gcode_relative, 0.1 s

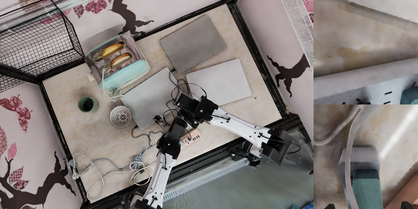R 266 -61 73, -11 20 -97, -89 -45 1, 63. L 241 3 41, 15 -31 -94, 42 -84 34, 0. Camera 327 70 959, 7 -3 -100, -39 -92 0

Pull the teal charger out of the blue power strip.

T1 G91 G1 X0.0 Y0.0 Z0.0 A0.0 B0.0 C0.0 S61.8
